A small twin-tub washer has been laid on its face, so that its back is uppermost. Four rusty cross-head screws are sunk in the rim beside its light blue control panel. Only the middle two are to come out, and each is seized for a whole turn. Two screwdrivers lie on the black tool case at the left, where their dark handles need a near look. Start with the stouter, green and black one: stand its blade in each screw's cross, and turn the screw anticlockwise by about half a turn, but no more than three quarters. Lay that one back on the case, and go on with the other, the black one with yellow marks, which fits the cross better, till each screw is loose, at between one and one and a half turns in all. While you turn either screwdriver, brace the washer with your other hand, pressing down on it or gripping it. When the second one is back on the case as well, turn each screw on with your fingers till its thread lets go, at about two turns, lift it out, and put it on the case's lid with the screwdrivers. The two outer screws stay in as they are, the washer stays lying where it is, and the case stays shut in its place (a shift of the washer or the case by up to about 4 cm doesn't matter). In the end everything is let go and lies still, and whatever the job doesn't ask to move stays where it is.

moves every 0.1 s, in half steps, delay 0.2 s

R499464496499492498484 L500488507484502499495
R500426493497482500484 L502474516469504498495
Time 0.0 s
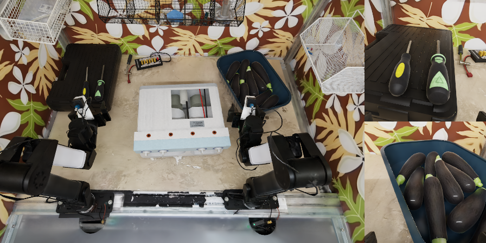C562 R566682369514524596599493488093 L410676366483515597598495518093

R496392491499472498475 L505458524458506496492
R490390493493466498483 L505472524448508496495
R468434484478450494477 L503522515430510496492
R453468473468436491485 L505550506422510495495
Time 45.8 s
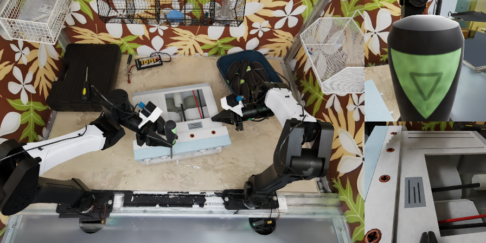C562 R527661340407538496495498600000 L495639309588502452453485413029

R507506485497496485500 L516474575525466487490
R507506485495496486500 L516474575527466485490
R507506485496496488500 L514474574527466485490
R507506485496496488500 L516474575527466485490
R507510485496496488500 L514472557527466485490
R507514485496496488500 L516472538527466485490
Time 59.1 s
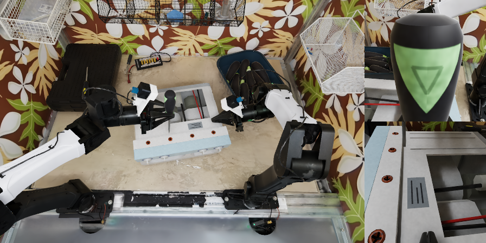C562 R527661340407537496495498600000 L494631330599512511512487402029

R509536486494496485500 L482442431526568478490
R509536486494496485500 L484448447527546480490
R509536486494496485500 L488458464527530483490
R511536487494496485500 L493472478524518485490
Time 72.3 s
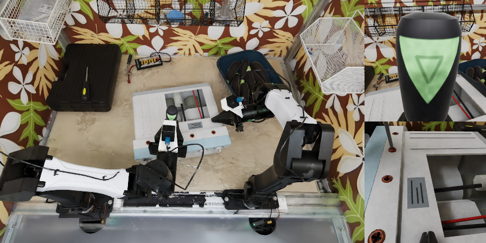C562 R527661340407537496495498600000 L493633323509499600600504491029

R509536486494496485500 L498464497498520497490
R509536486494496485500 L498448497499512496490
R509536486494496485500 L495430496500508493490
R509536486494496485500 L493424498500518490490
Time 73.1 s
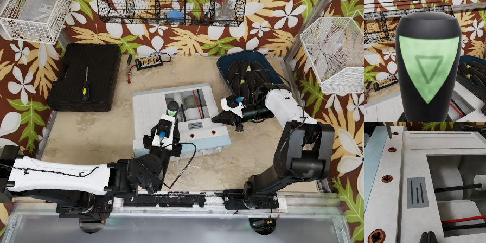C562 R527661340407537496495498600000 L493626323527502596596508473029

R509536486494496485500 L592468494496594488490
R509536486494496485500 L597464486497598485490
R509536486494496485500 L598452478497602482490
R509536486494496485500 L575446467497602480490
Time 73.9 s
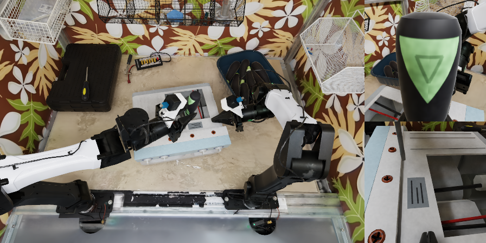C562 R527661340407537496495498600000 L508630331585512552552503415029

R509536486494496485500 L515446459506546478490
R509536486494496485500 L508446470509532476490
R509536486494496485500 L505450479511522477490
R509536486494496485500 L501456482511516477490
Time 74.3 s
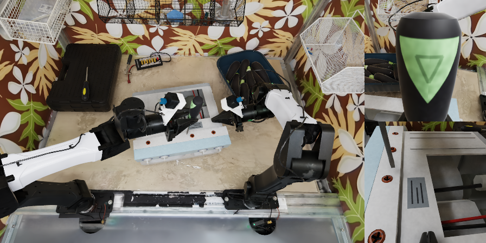C562 R527661340407537496495498600000 L511632327595513528528497404029

R509536486494496485500 L501464487510510480490
R509536486494496485500 L498466491510506480490
R509536486494496485500 L498470494510504480490
R509536486494496485500 L499470496508502484490
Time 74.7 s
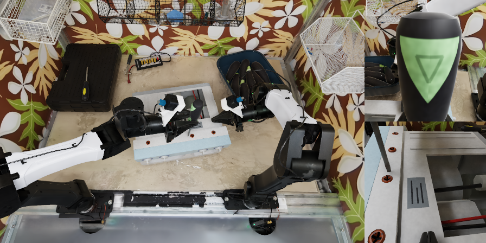C562 R527661340407537496495498600000 L511633325597510521522497402029

R509536486494496485500 L500470497507502485490
R511536487494496485500 L499470498505502486490
R509536486494496485500 L499470498506502488490
R511536487494496485500 L498470497505502489490
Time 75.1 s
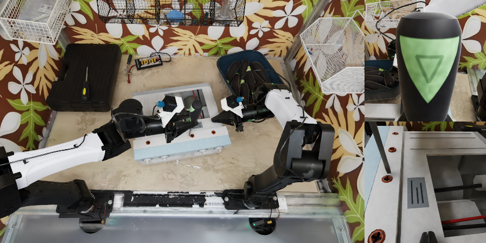C562 R527661340407537496495498600000 L511633325598507521521498402029

R509536486494496485500 L498470497505500489490
R509536486494496485500 L499472498505500489490
R509536486494496485500 L499472498505500489490
R509536486494496485500 L499474498506500491490
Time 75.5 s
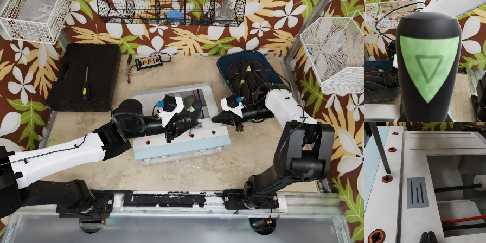C562 R527661340407537496495498600000 L511632325598507520521498402029

R511536487494496485500 L499480498504500492490
R509536486494496485500 L499486498
R509536486494496485500 L499492498
R509536486494496485500 L499496498
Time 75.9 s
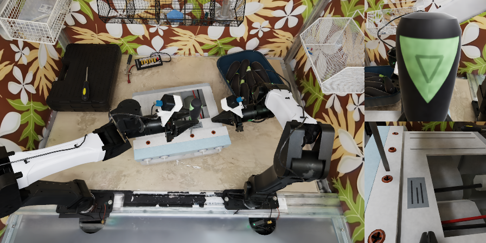C562 R527661340407537496495498600000 L511630325598502520521499402029

R509536486494496485500
R509536486494496485500
R509536486494496485500 L502504496
R511536487494496485500 L504508495
R509536486494496485500 L502510496
R509536486494496485500 L500510500500500500490
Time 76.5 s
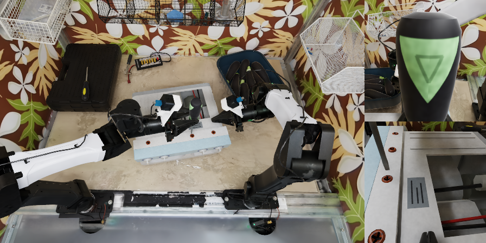C562 R527661340407537496495498600000 L511629325598501521521499402029

R509536486494496485500 L501510502500502500490
R509536486494496485500 L501510502500504500490
R511536487494496485500 L503514498500508500490
R509536486494496485500 L502520499500508503490
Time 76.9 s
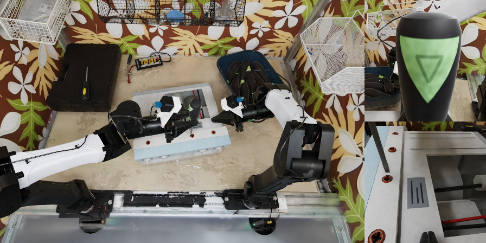C562 R527661340407537496495498600000 L511631325598501520520499402029

R509536486494496485500 L503526500500508503490
R509536486494496485500 L502530499500508503490
R509536486494496485500 L503530498500510503490
R509536486494496485500 L503528498500510503490
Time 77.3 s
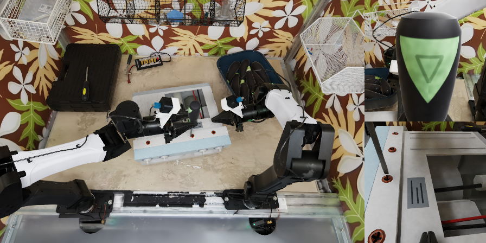C562 R527661340407537496495498600000 L511632324599501516516499401029

R509536486494496485500 L504528499498508504490
R511536487494496485500 L506528501496506505490
R509536486494496485500 L504528502495504506490
R509536486494496485500 L505528504495502506490
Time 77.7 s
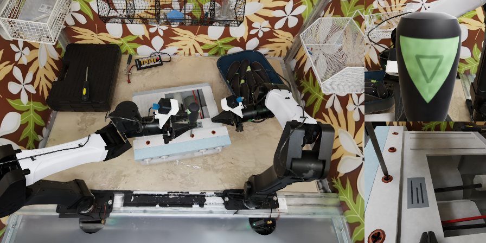C562 R527661340407537496495498600000 L510632323599498512512501401029

R509536486494496485500 L505528504493500508490
R509536486494496485500 L504528505493500508490
R509536486494496485500 L504528505494500509490
R509536486494496485500 L502526503494500509490
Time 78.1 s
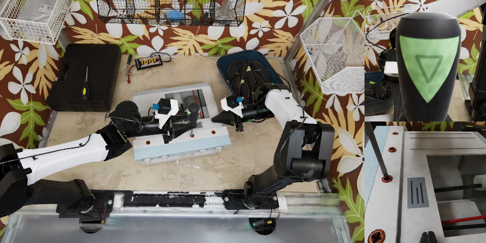C562 R527661340407537496495498600000 L511632323599498511511501401029

R509536486494496485500 L502526503494500509490
R509536486494496485500 L502526503494500509490
R509536486494496485500 L502526503494500509490
R509536486494496485500 L502526503494498509490
R509536486494496485500 L509516508493488508490
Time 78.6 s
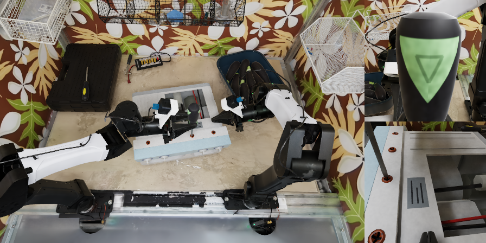C562 R527661340407537496495498600000 L511632323599497511511501401029

R509536486494496485500 L516506515493478508490
R511536487494496485500 L513508518493472508490
R509536486494496485500 L509510516495468506490
R509536486494496485500 L499506508500488503490
R509536486494496485500 L497510502500506503490
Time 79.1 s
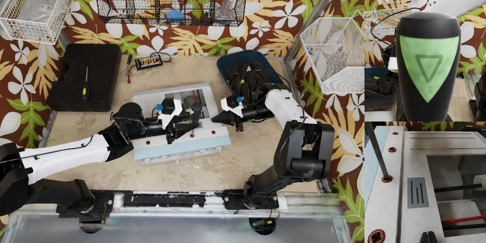C562 R527661340407537496495498600000 L512634325598500518518499402029

R509536486494496485500 L493514498501514502490
R509536486494496485500 L494516492501518502490
R511536487494496485500 L495516494500512503490
R509536486494496485500 L496516495498506504490
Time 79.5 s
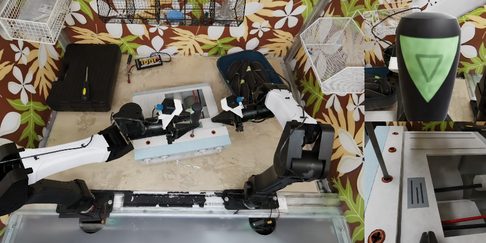C562 R527661340407537496495498600000 L512634325599500516516499401029

R509536486494496485500 L498516497
R509536486494496485500 L498516497
R511536487494496485500 L498516497
R509536486494496485500 L498516497
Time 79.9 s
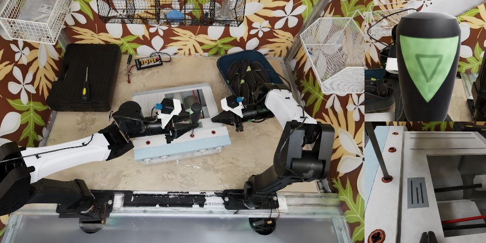C562 R527661340407537496495498600000 L512634324599499513513500401029

R509536486494496485500 L498516497
R509536486494496485500 L498514497
R511536487494496485500 L498516497
R511536487494496485500 L499516498498494504490
R509536486494496485500 L499516498498488504490
R509536486494496485500 L498514501498480504490
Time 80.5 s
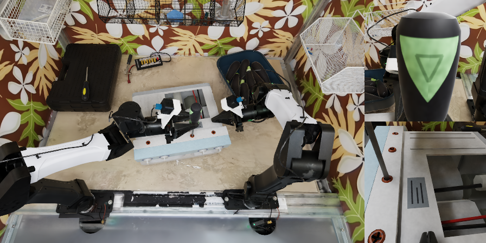C562 R527661340407537496495498600000 L512634324599499513513500401029

R511536487494496485500 L498514507496470505490
R509536486494496485500 L499514508496456505490
R509536486494496485500 L499514513496444505490
R511536487494496485500 L498512514496436505490
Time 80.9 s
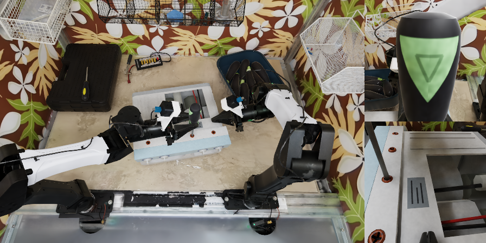C562 R527661340407537496495498600000 L511634324598498522522500402029

R511536487494496485500 L496514518495432506490
R509536486494496485500 L493514520494430505490
R509536486494496485500 L494514522494430505490
R509536486494496485500 L492510523495430504490
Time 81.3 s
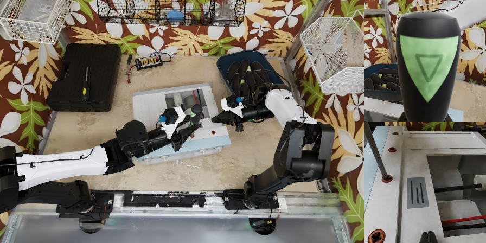C562 R527661340407537496495498600000 L512634324588498548548501412029

R511536487494496485500 L491510522495428504490
R509536486494496485500 L491510522495428504490
R509536486494496485500 L488510521497428502490
R509536486494496485500 L487510519496428501490
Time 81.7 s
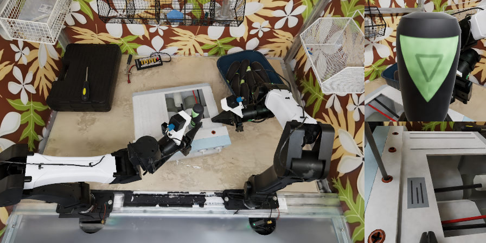C562 R527661340407537496495498600000 L512634325569499573573502431029

R509536486494496485500 L486510518497428500490
R509536486494496485500 L486508515497430500490
R511536487494496485500 L487508512497432500490
R511536487494496485500 L485508511499432498490
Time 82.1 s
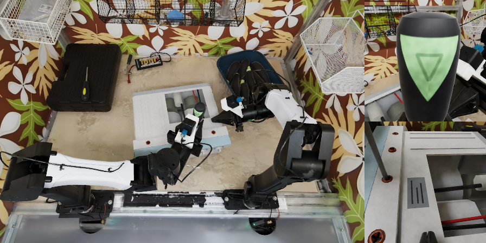C562 R527661340407537496495498600000 L512634326541500591591502459029

R509536486494496485500 L484506509499432498490
R509536486494496485500 L486506508499450498490
R509536486494496485500 L488504507499468498490
R509536486494496485500 L491500504500496497490
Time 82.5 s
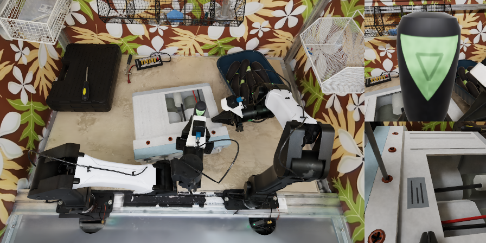C562 R527661340407537496495498600000 L512634327510500599599503490029

R509536486494496485500 L498494504500512497490
R509536486494496485500 L498478504499516498490
R511536487494496485500 L498458504498516497490
R509536486494496485500 L498442504499508496490
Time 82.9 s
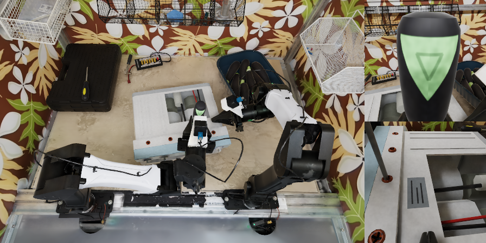C562 R527661340407537496495498600000 L512634327509500600600503491029

R509536486494496485500 L492426503500502493490
R509536486494496485500 L492416499499516486490
R511536487494496485500 L485408496500528480490
R509536486494496485500 L482404493499560476490
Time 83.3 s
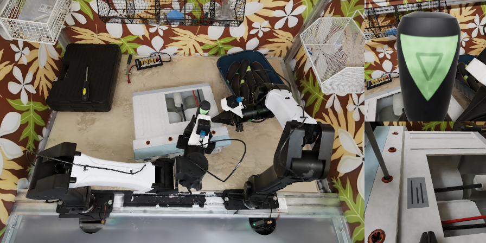C562 R527661340407537496495498600000 L514634327517502599598512483029

R509536486494496485500 L484408492497586475490
R511536487494496485500 L499420488495608474490
R511536487494496485500 L516424478495622474490
R509536486494496485500 L530432463495632474490
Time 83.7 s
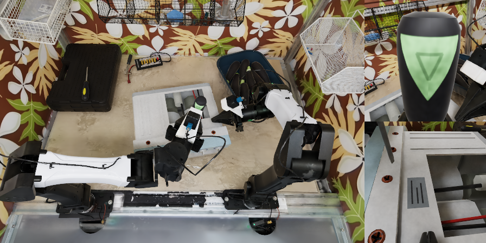C562 R527661340407537496495498600000 L509629329542507590590512457029

R509536486494496485500 L535432447497640475490
R509536486494496485500 L536426434498644474490
R509536486494496485500 L529414424500650473490
R511536487494496485500 L520410423503642470490
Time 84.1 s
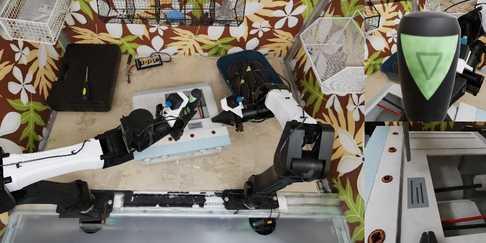C562 R527661340407537496495498600000 L509631333581514556557503418029

R509536486494496485500 L516404424506632468490
R509536486494496485500 L508400427512610466490
R509536486494496485500 L501398430520586466490
R511536487494496485500 L497404438522564466490
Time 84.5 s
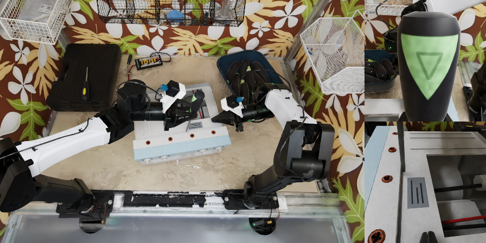C562 R527661340407537496495497600000 L511634332599515503505488401029

R511536487494496485500 L498410440524554468490
R509536486494496485500 L499420441523546471490
R509536486494496485500 L501428444521540475490
R511536487494496485500 L501436447519532476490
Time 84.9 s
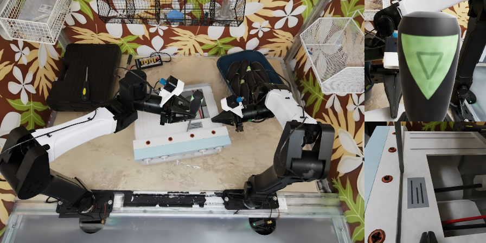C562 R527661340407537496495498600000 L511633331598509482483487402029

R509536486494496485500 L502444449519528479490
R511536487494496485500 L502452452517526480490
R509536486494496485500 L502460452516524481490
R509536486494496485500 L501460454514522482490
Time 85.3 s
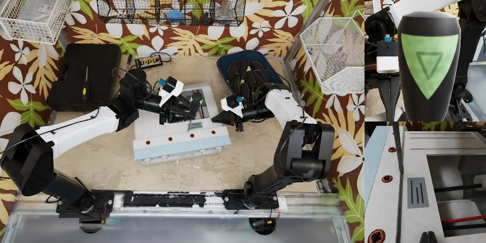C562 R527661340407537496495498600000 L511633330597506477477490403029

R509536486494496485500 L502460456511522485490
R511536487494496485500 L504458458511520487490
R511536487494496485500 L504458458509520488490
R509536486494496485500 L502458459509520488490
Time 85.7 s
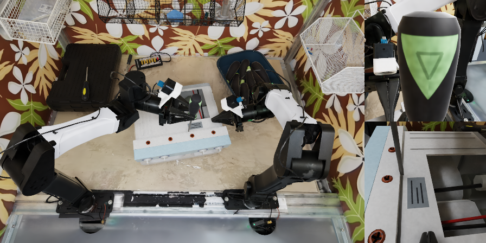C562 R527661340407537496495498600000 L510633329597505475476493403029

R509536486494496485500 L503458460509520488490
R509536486494496485500 L503458460509520488490
R509536486494496485500 L503460460507518490490
R511536487494496485500 L502466469507514490490
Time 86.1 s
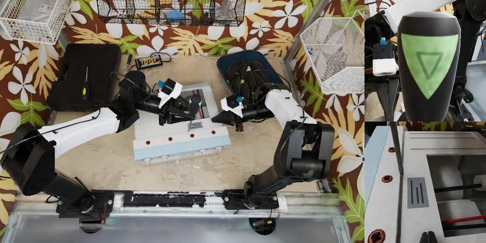C562 R527661340407537496495498600000 L510633329596504474474494404029

R511536487494496485500 L496468515512494489490
R509536486494496485500 L494472539513482491490
R509536486494496485500 L497480537510482493490
R509536486494496485500 L500490527506484495490
